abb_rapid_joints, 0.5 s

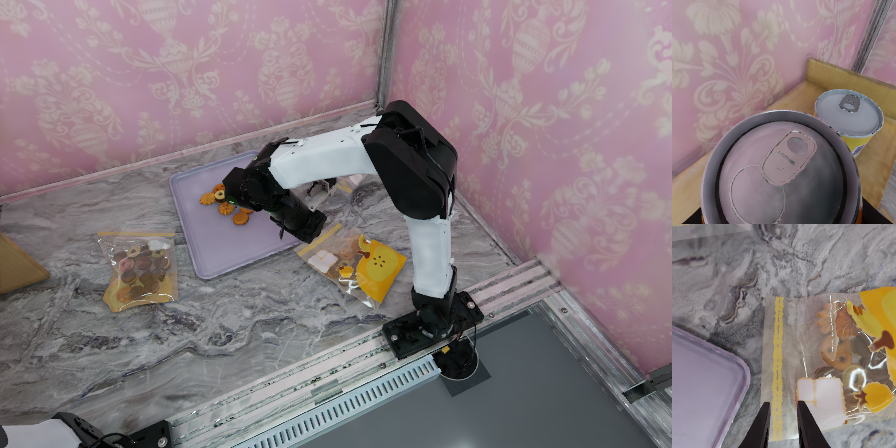R joints 43 104 74 -67 25 106, 264 -151 91, 19 -38 -90, -88 -48 2, 21. L joints 30 72 119 -69 -14 -5, 229 479 506, 65 66 -38, 70 -71 -2, 65. Camera -200 -9 712, 58 -25 -78, -40 -92 -1
T_ROB_R: MoveAbsJ [43.0,104.0,74.3,-67.0,24.6,105.7], vmax, fine, tool0;
T_ROB_R: g_MoveTo 21.3;
T_ROB_L: MoveAbsJ [29.8,72.3,119.2,-69.4,-13.9,-4.5], vmax, fine, tool0;
T_ROB_L: g_MoveTo 65.4;

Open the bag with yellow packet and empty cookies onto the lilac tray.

T_ROB_R: MoveAbsJ [39.8,106.8,67.9,-56.5,24.9,102.7], vmax, fine, tool0;
T_ROB_R: g_MoveTo 20.6;
T_ROB_L: MoveAbsJ [29.9,68.1,110.1,-63.1,-13.7,-4.8], vmax, fine, tool0;
T_ROB_L: g_MoveTo 50.1;
